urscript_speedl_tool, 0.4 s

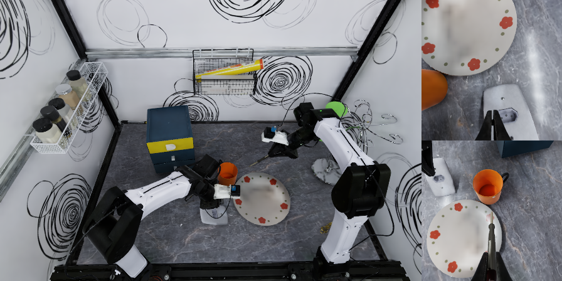R 242 678 503, -59 81 4, 7 0 100, 9. L 43 781 353, 51 86 3, -7 7 -99, 5. Camera 886, 1 77 64, 100 -1 0

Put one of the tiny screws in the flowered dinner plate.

speedl(in_tool([0.000, 0.000, 0.000, 0.00, 0.00, 0.00]), a=5) # right
rq_move(255) # right
speedl(in_tool([0.079, -0.061, 0.062, -0.23, -0.47, 0.93]), a=5) # left
rq_move(255) # left
